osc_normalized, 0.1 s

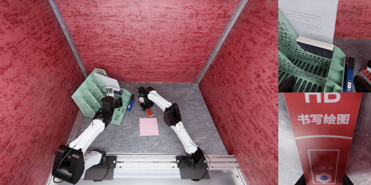R 410 -17 14, -2 -2 -100, 55 -83 0, 44. L 384 241 222, 93 1 -36, 2 -100 4, 88. Camera -120 64 894, 64 -1 -77, 0 -100 1

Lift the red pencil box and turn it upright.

[0.000, -0.003, 0.001, 0.000, 0.000, 0.000, 1.00, 0.000, 0.000, 0.000, 0.000, 0.000, 0.000, -1.00]
